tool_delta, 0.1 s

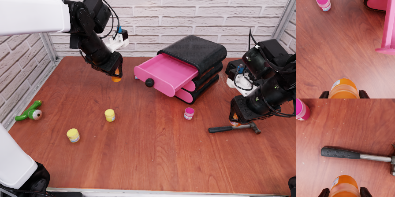R 262 393 343, -9 94 34, 97 0 25, 33. L -115 341 497, 25 89 39, 83 1 -56, 32. Camera 502, -1 68 73, 100 1 0

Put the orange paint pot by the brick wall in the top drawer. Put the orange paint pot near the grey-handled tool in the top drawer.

R525490486501499497490 L528510472499497502489
